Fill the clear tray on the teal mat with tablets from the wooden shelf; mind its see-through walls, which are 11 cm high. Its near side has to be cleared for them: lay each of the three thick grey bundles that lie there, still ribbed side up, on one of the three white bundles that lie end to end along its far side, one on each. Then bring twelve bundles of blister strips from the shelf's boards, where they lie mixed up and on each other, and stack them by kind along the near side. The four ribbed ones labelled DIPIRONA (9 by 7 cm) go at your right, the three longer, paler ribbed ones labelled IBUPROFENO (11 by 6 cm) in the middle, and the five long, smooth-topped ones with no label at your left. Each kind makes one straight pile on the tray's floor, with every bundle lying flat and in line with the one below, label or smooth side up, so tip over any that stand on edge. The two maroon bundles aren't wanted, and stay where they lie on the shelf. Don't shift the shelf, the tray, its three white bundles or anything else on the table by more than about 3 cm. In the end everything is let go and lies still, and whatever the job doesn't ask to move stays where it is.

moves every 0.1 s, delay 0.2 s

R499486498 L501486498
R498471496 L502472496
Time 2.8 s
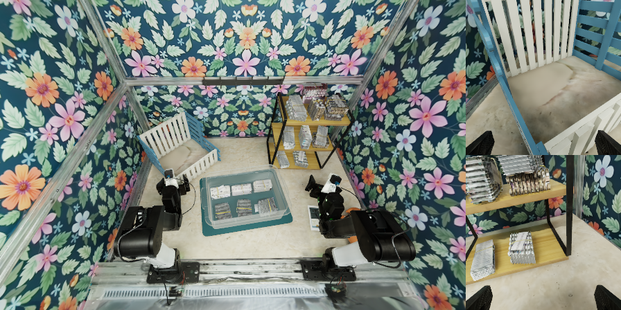C551 R600687367520513597596515478092 L425691373475522594597504525092

R498457494 L502456494
R498454494 L502450495
R495475500493495500500 L505462493497500499500
R493493505487490500500 L509477491492500499500
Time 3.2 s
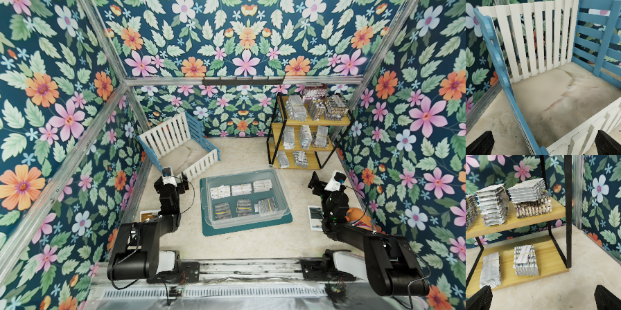C551 R600672366520505598596516479092 L425679371475518595597503525092

R488504509483483500500 L513487488488500498500
R484504508483479499500 L513490487487499498500
R476499505485475499486 L514492486487498498487
R471497502486472498486 L514494485487497497487
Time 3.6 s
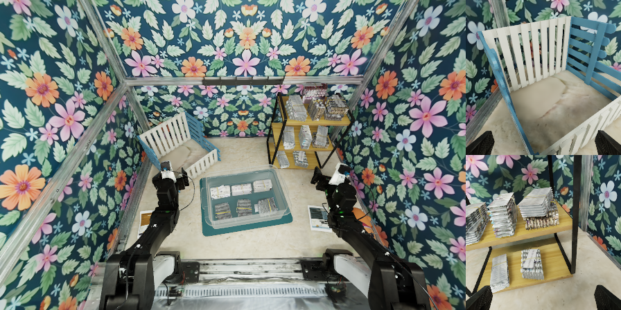C551 R599669368511517598598515487092 L429671368477525594597504522092

R469498498486471498492 L515497484486497497493
R468499495485471497500 L514496484486496497500
R466502492485472496500 L514496483486496497500
R466505490485472495500 L515496482486495497500
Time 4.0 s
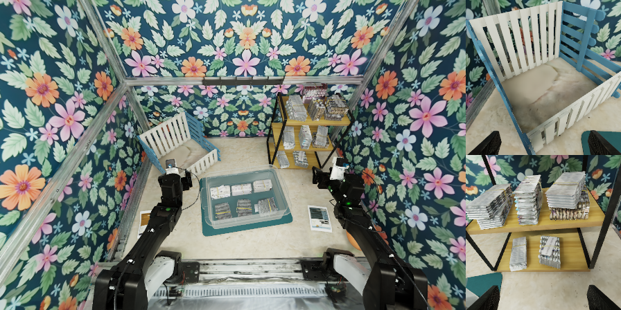C551 R593667369487530595599514509078 L436670365479538590598504521079

R471506489487476496500 L511497483488495498500
R475505489489479496500 L507498485490495498500
R479504489491482496500 L504500488491495499500
R480501490493484496500 L505499489492496499500
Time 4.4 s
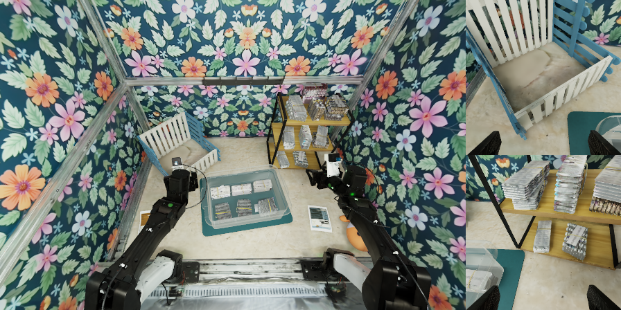C551 R585669367467543584595513530078 L443669361480549585598504521079

R477500489492481495500 L511497488491496499500
R473499487490478494500 L514495487490496498500
R468499485489474492500 L517496485488496497500
R467501482489473492500 L516498483487495497500
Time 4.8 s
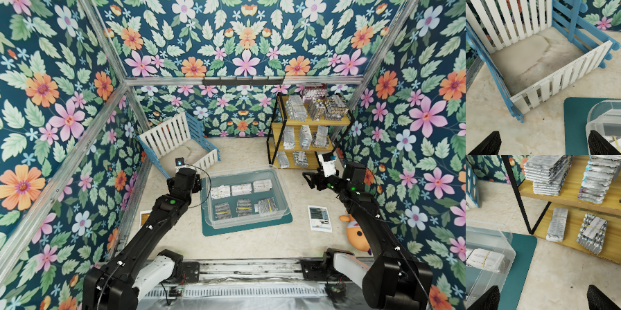C551 R580670365458552574590512543078 L448670358481558579598504521079

R467504479488473491500 L515500481486495498500
R468506477488473490500 L515501481486495498500
R468505477489473490500 L514501480486495499500
R469504476489474489500 L515501480486495499500
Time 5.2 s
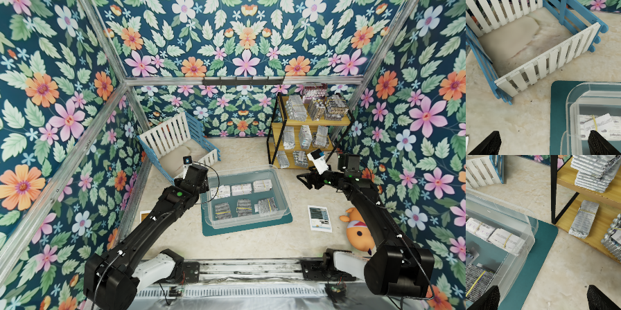C551 R571670362447564556578509562078 L455671355483569570598503520079

R471504476490474489500 L515500480485496499500
R473504476490475488500 L515501480485496498500
R476505476491475487500 L516501479485496497500
R477506476491476486500 L518502478484497497500
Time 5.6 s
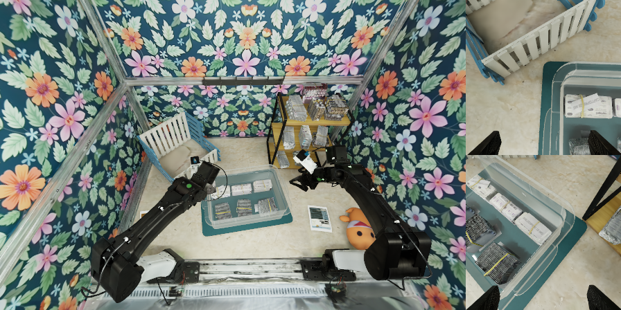C551 R561670358442573536560508580078 L462671351483579559598504522079

R478506476492476485500 L518503478484497497500
R478506477493476484500 L518503479484497498500
R480506477494476484500 L518503478484497498500
R482506478494476484500 L518503479485498498500
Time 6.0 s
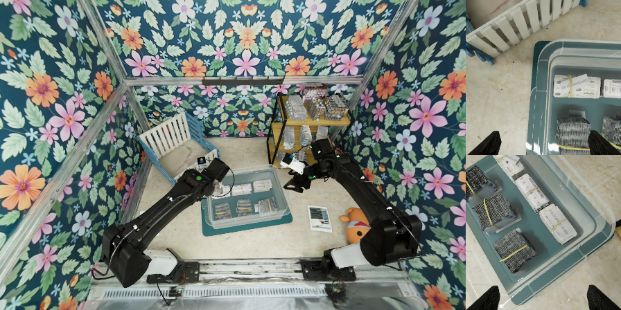C551 R552671353446583517539507592078 L470673346486587547597504522079

R484507478495477483500 L517503478485498498500
R485508479496477483500 L516504479485498498500
R486509479497477483500 L516504480486498498500
R488509481497477483500 L515505480486498499500
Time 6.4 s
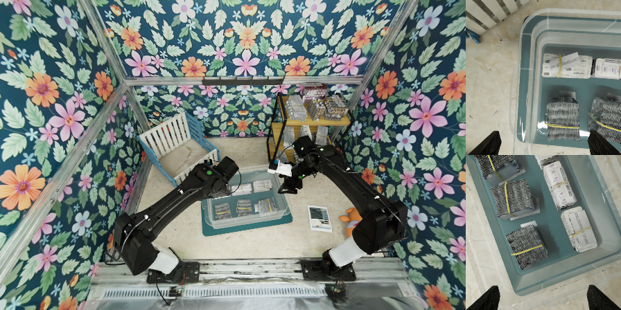C551 R544673349457590503517505598078 L477675342488593534597504522079

R490510483498477483500 L514507481487498499500
R491511484499477483500 L513508482488499499500
R495513485499479485500 L510510484489499499500
R498514487499482487500 L508510487491499499500
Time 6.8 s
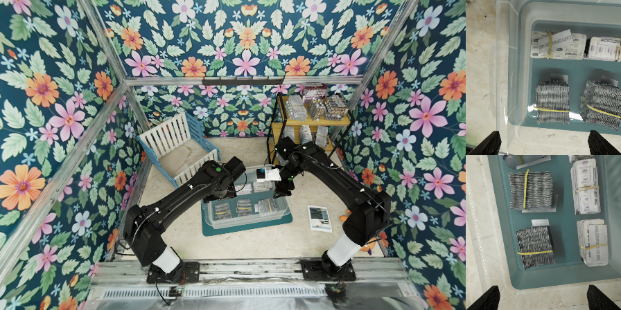C551 R537676346471596496494503600078 L483678339491597523597504523079

R502511490499487490500 L505507489494499500500
R503510493499492493500 L502507492496499501500
R504509494498495495500 L499508493497499502500
R504510494498497496500 L497511494497499502500
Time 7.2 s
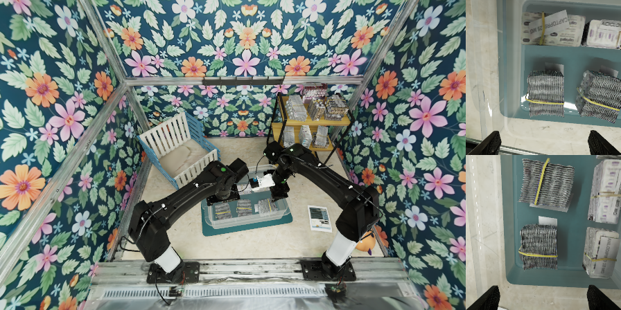C551 R536680344481598494480502598078 L485680336493598517597503523079

R503513493497498497500 L497512494497500502500
R503514493497498497500 L497512495
R502512493497498498500 L498510496
R501508494497498498500 L498507497
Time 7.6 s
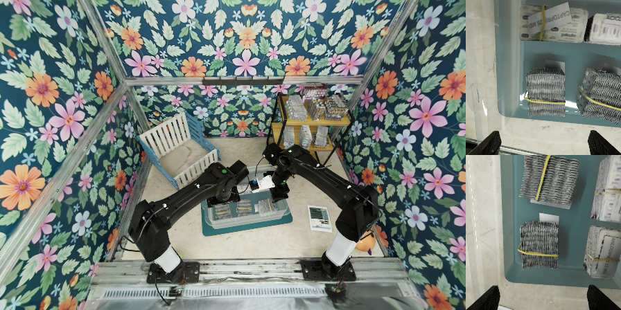C551 R537683344483598494479503598078 L485683336492598516597504523079

R501506494497498498500 L497504497
R501504494497498498500 L497503496
R501504493497498498500 L496503496498500503500
R502504493497498498500 L496502495498500503500
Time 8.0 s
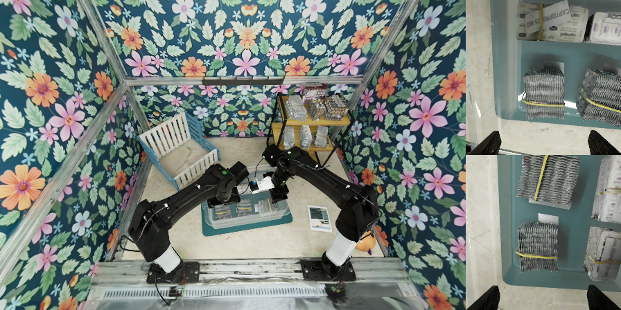C551 R536684344482598494479502598078 L486685336493598516597503523079

R502504493497498498500 L496502495498500503500
R502504493497498498500 L496501496
R502504494497499498500 L497501496
R502502495 L497501497
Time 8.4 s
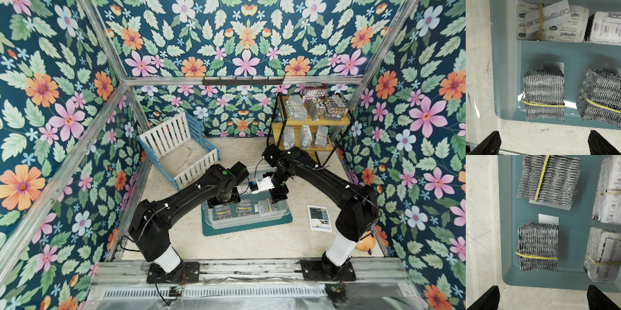C551 R536684344483598494478502598078 L486685336493598516597503523079

R502501496 L497500498
R502500497 L498500499
hold
hold
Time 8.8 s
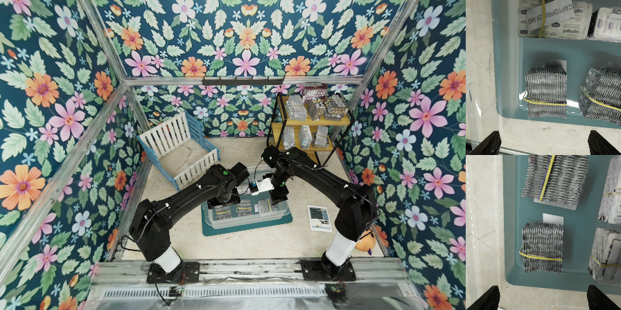C551 R537685343484598492478505597078 L485685335491599515597505523079

hold
hold
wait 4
R502513503499500500500 L502513501502499500500
R504528506498500500500 L504526502504498500500
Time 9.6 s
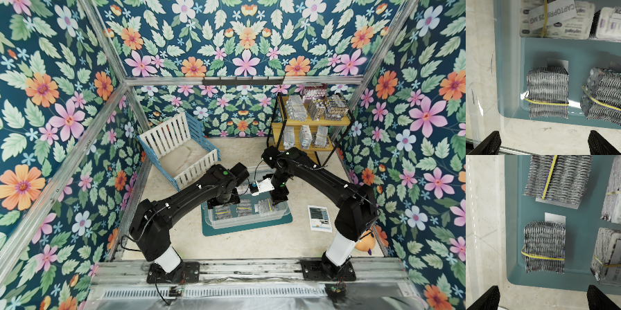C551 R537685342485598491478505597078 L485685335491598515597506523079

R504532508498501500500 L506530503505498500500
R500537508498501501500 L507532506507497498500
R497538506499501502500 L506534509508497497500
R496534504 L504532509508497497500
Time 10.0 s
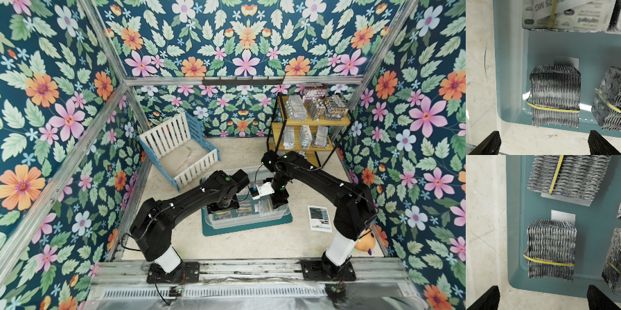C551 R539693341487598487478510597078 L484694333487598515597509524079

R495534506 L506531510507497497500
R493533509501500504500 L507531509505498497500
R493528509501500504500 L504528506503499499500
R495524506 L501524501
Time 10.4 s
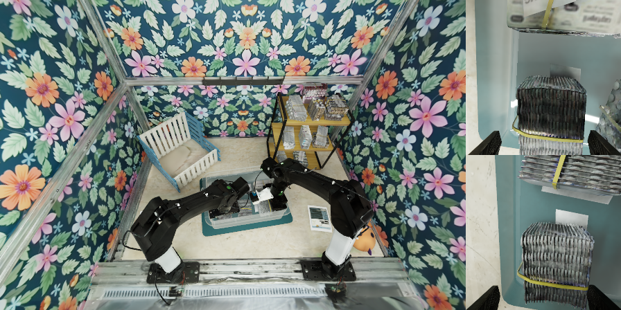C551 R539704341488598486478511597078 L485704335489597521596505527079

R497516503 L501511501
R497508504 L501504501
R497505504 L501502501
R497504503
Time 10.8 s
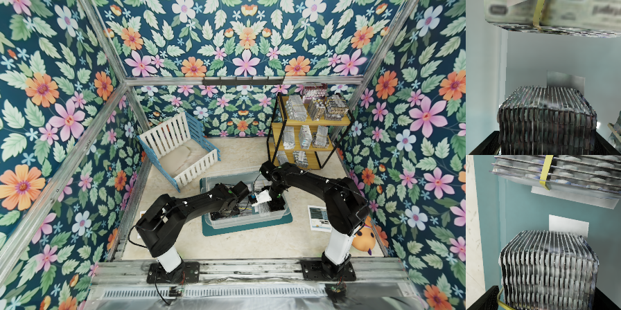C551 R539709341487598487477510597078 L485710335488597522596506527079

R498504503499501502464 L501501501500500499464
R498504502499501502464 L500501501500500499464
R498503502499501501481 L501500500500500499481
R498503502500500501485 L500500500500500499487
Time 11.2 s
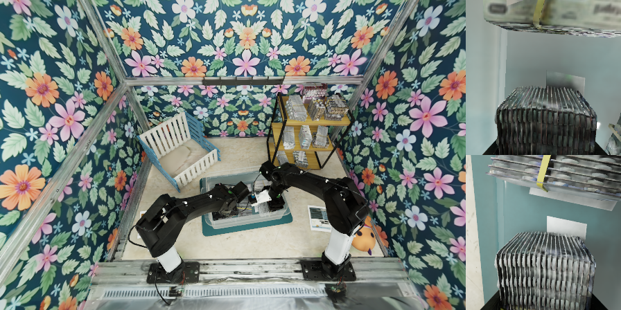C551 R538709342486598487478510597058 L485710335488597522596506527057

R499503502500500501485 L500500500500500499487
R499503501500500501485 L500500500500500499487
R499488500 L500485500
R499473500 L500470499
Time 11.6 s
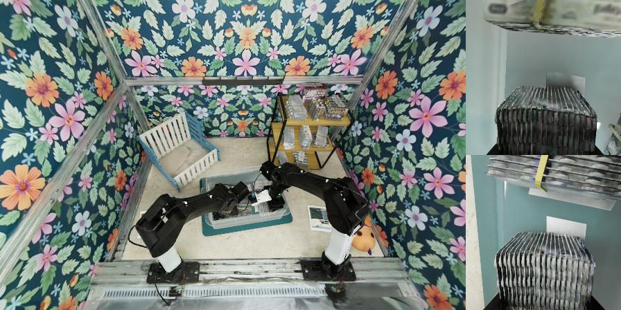C551 R538709342486598486478510597058 L485710335488597522596506527057

R499464504 L500461503500506499490
R500456506 L501454508501512498490
R502460506501501500490 L501458511501520497490
R504465504 L498465512500525498490
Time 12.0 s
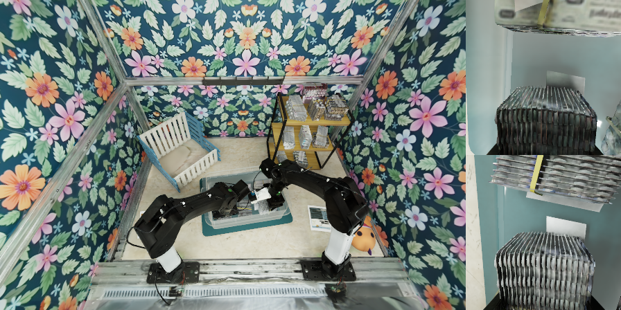C551 R537704344485598487478509597058 L485704336489597522597506524057

R505471505500501499490 L499471512500529499490
R505475507 L502473514501531498490
R505479510501501499490 L504474517501532497490
R504480511 L505475519502533496490
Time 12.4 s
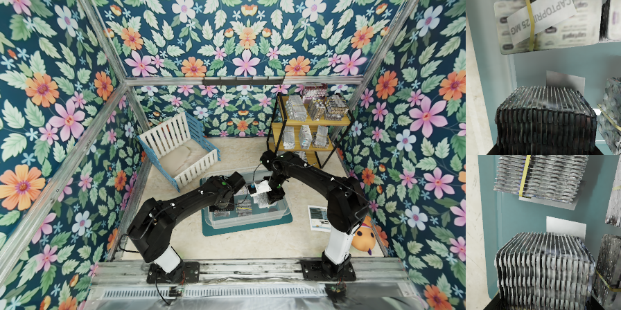C551 R536697348484598488479508597058 L483699338493597521600507501057

R503481512502501499490 L505476521503533496490
R503482514503501499490 L506478521503533495490
R503483514503501499490 L508478523503533494490
R503484516503501499490 L509478525504534494490
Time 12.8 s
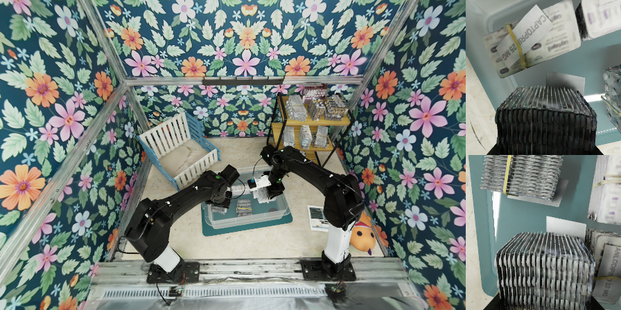C551 R536694353483598489480507598058 L481697342499598519596506474057

R503485516503501498490 L508481526504534495490
R504485516503501498490 L507486525503534496490
R505486516503501498490 L506489524503534497490
R505486516503502498490 L506489524503534497490
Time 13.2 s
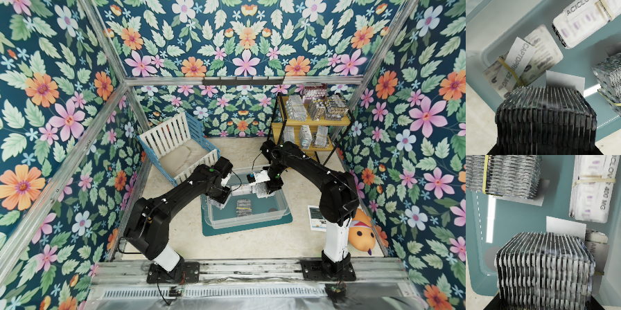C551 R535693359482598491481506598058 L481694348509598518585502447057

R505487516504502498490 L505489523503534497490
R505488515504501498490 L504489523503533497490
R505488514504501498490 L504491520502533497490
R505489515504501498490 L504492518502533497490
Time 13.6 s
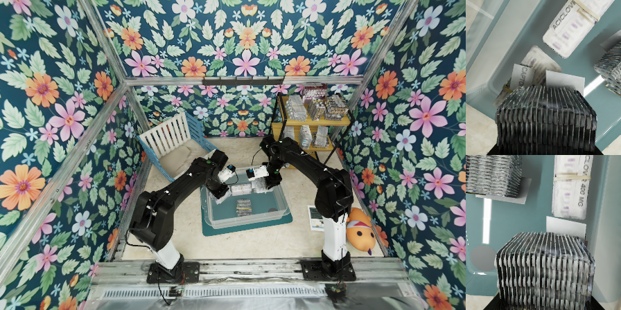C551 R535693364482598493483504598058 L480694355514598514566501425056

R505491514504501498490 L505494516502533496490
R504492513504501498490 L505495515501533496490
R504494511503501498490 L507497513501532495490
R504494510504501498490 L507497511501528495490
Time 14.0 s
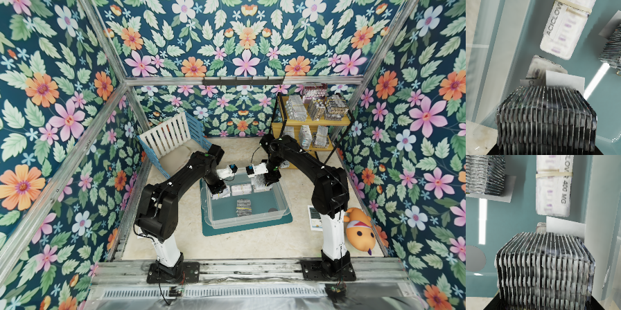C551 R535694369482598494484503599058 L479695360517598509542501409056

R504493508504501499490 L508496507501522495490
R504493506504501499490 L508496504501515495490
R503495505504500499490 L509496504502509495490
R503498504503500499490 L508498504502505495490
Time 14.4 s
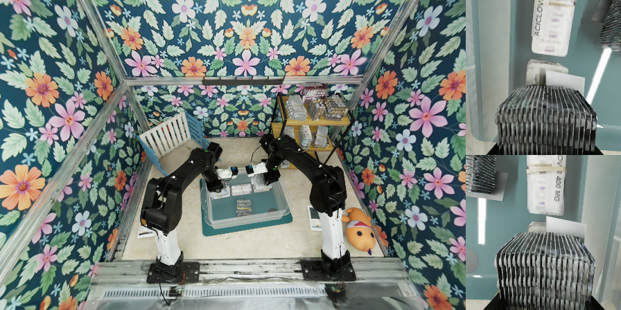C551 R535696371482598495485503599058 L479697361519598504522499402057

R504501502503500498490 L508501504501503495490
R504500501502500498490 L508501504501503495490
R504497501502500498490 L508499504501502495490
R504493502503500498490 L508497504501502495490
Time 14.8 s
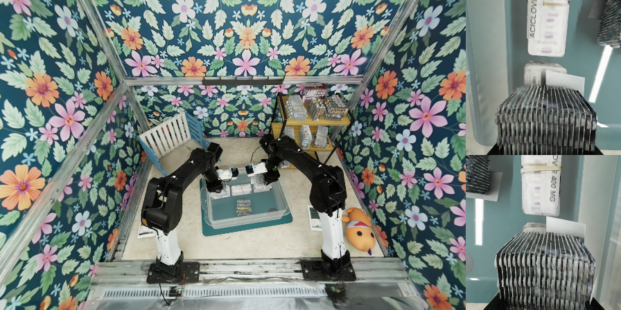C551 R535698371482598495484502599058 L479698362519598504519500402057

R504492502503500498490 L507497503500502495490
R504492501503500498490 L507497503500502495490
R504492501503501498490 L507497503500502495490
R504492501 L506496503501501496490
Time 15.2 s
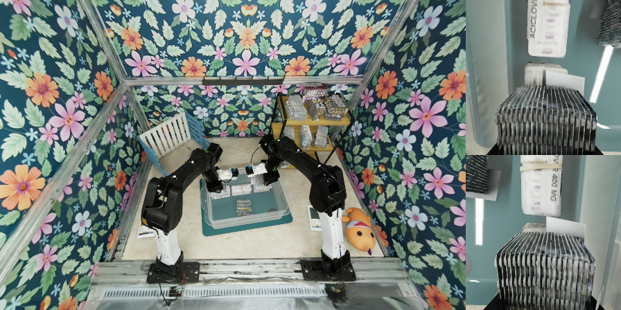C551 R535698371482598495484502599058 L480698362520598504518500402057

R503492500 L505496503501501497490
R502492500 L503496503
R502492500 L502496503
R501492499 L501496503
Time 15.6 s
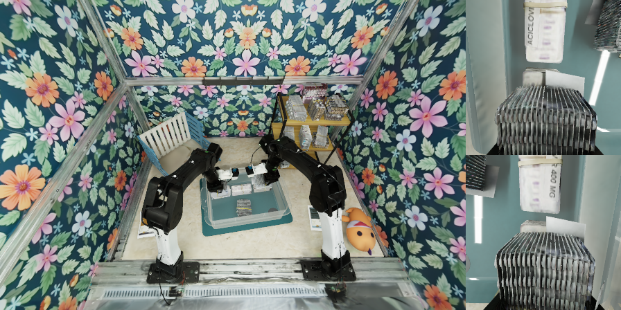C551 R536698372484599496484501599058 L481698362523597503517499401057

R500493499 L501497503
R499494499 L500498501
R499497499
hold
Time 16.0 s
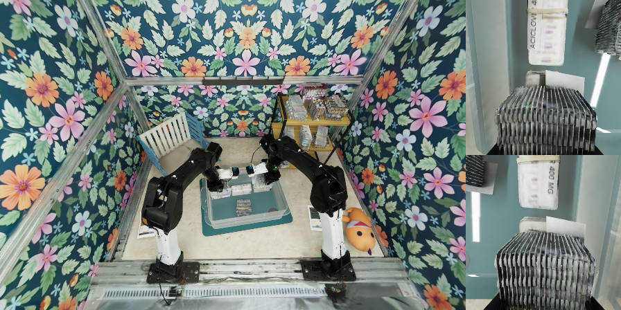C551 R536696372484599498484499599058 L481698362524597504517500401056

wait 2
R499505499 L499505500
R498510499 L500510500
R498511499 L499512500
R497509502 L499514499
R497505504 L498513496
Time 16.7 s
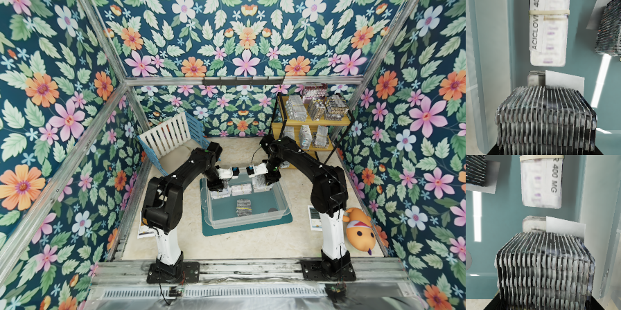C551 R537698371485599496485501599058 L482698363524597505517501401056

R498504504 L498510496
R498503503501499502514 L498508496498500501514
R498503502500499502512 L498507496499500501514
R497503502500499501509 L498507496498500501510
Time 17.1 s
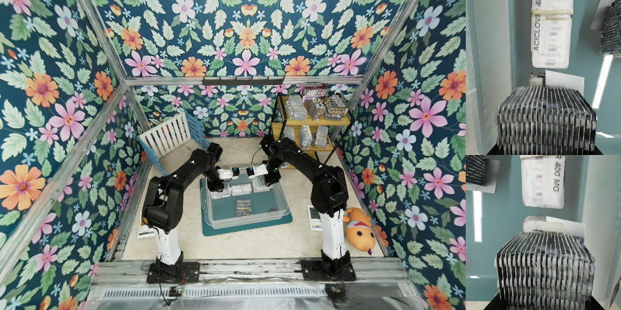C551 R537699371485599497485501599060 L482699363524597505517501401059

R497503501 L498507498
R497503502 L497507498
R498503502 L497507498
R499485501 L497489498
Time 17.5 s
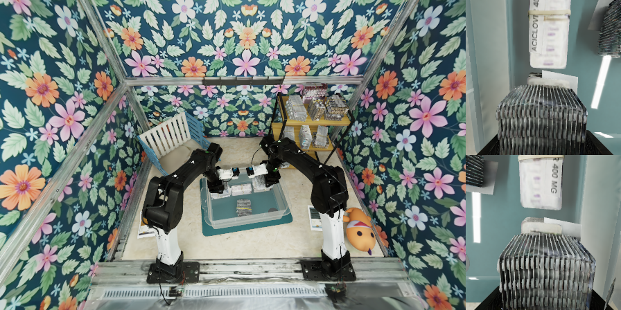C551 R536698371484599497485500599069 L482699363525597505517500401068

R499467501 L497470498
R500454500 L497456498
R502454496 L497446498
R509467485494505502500 L498454487498492502500
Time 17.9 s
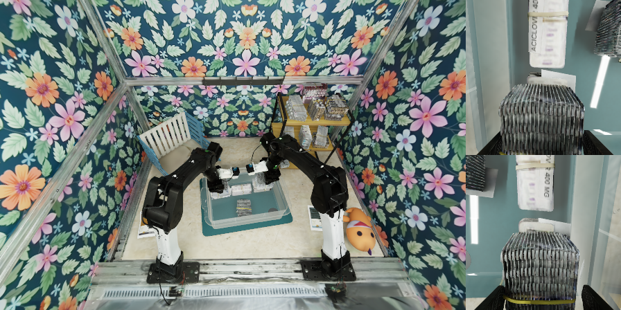C551 R535688374481598503485495599069 L482694364525597505517501401068

R515479478491510506500 L499462477496484503500
R521488477491515510500 L500470471496477504510
R523480482495519514500 L503468473498473504510
R521476490500521518500 L505471476499470503505
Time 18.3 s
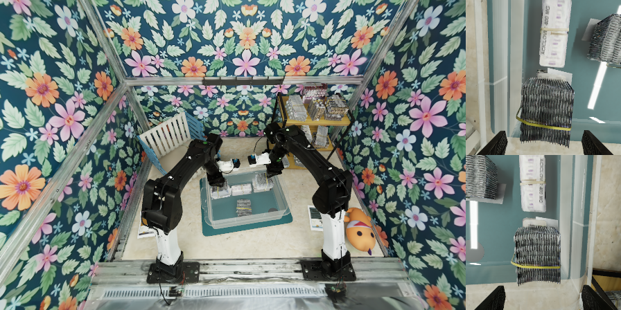C551 R538680370476597499492499600069 L483685362523597505527499404073

R516478496502521520500 L504477478499468503500
R514484499503521520500 L505483479499467503500
R513488502503521520500 L507486479498467504500
R512489504505520521500 L509487479498467503500
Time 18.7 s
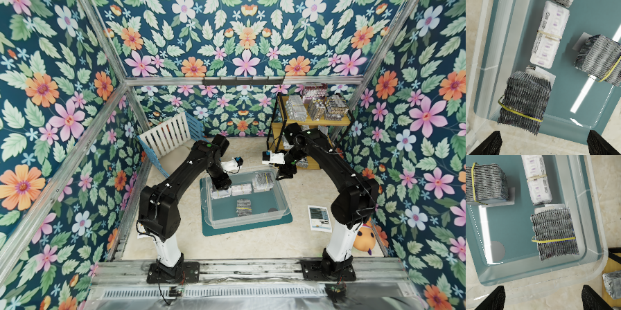C551 R547673366461592506514499599069 L487679356519598510551499414078

R511487506507520521500 L511488480499467503500
R510486507509520521500 L513487481500466503500
R508485508510520521500 L515487481500466503500
R507484508511520520500 L517487483500466502500
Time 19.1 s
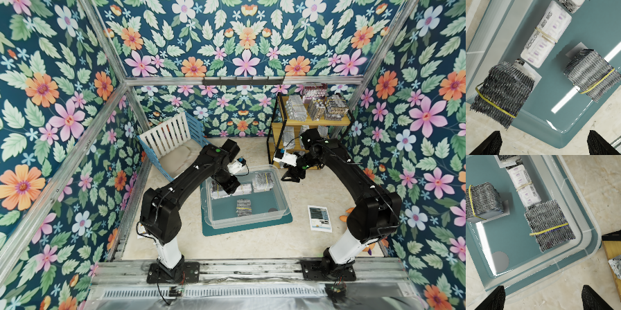C551 R553672364448583519535501594069 L493680350513599510572498431078

R506483509512521520500 L518487485500466502500
R505482510513521519500 L520492487499466502500
R505480511514521519500 L520496486498466503500
R504479512515521518500 L519499486498466503500
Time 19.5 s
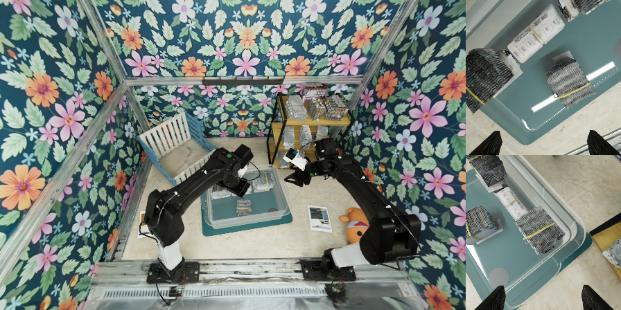C551 R557670362441572537554501584069 L501678345509599512589497454078

R503478511516520517500 L517499487499466503500
R502480512513515513500 L509497492500474503500
R503479514513516512500 L505499494500475503500
R504480514513517510500 L503500496500476503500
